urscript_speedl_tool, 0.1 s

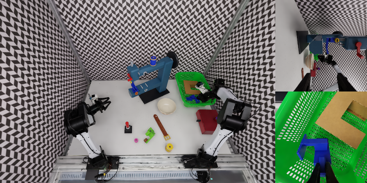R 476 781 559, -24 87 44, 87 0 49, 12. L -230 731 503, 79 0 61, 0 -100 -1, 45. Camera 884, -1 78 63, 100 2 0

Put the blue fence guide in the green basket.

speedl(in_tool([0.004, 0.000, -0.002, 0.00, 0.00, 0.00]), a=5) # right
rq_move(255) # right
speedl(in_tool([0.000, 0.000, 0.000, 0.00, 0.00, 0.00]), a=5) # left
rq_move(129) # left
